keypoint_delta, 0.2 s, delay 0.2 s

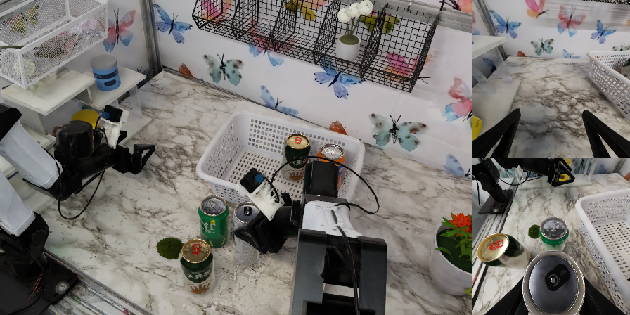R 24 704 557, -69 58 43, 55 2 83, 57. L -243 723 823, 56 26 79, 82 -4 -57, 93. Camera 823, 0 69 73, 100 0 0

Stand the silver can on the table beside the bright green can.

R500499500489501485513501519 L500500500
